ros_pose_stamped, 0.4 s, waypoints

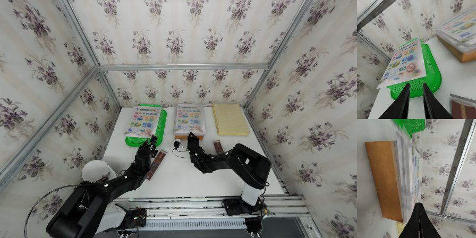R 392 -81 116, 98 -4 -17, 17 1 99, 2. L 358 181 131, 96 -5 -27, -17 -88 -45, 23. Camera -40 43 786, 65 -6 -76, -10 -99 0
right_pose: {position: {x: 0.3921, y: -0.0813, z: 0.1158}, orientation: {x: 0.545, y: 0.537, z: 0.442, w: 0.469}}
right_gripper: {position: 0.0019}
left_pose: {position: {x: 0.3582, y: 0.1807, z: 0.1313}, orientation: {x: -0.768, y: 0.212, z: -0.590, w: 0.129}}
left_gripper: {position: 0.0230}

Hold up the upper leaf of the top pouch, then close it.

right_pose: {position: {x: 0.3922, y: -0.0782, z: 0.1122}, orientation: {x: 0.530, y: 0.514, z: 0.469, w: 0.486}}
right_gripper: {position: 0.0000}
left_pose: {position: {x: 0.3640, y: 0.2177, z: 0.1195}, orientation: {x: -0.601, y: 0.475, z: -0.481, w: 0.427}}
left_gripper: {position: 0.0237}
